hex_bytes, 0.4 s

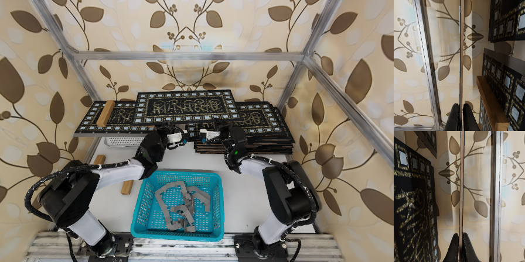R 88 564 529, -35 2 94, 3 -100 3, 4. L -141 555 507, 13 3 99, -4 100 -2, 4. Camera 798, 0 77 64, 100 1 0

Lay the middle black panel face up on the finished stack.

80680F8037F28037F0FFF8008038017FA7F3804ACF
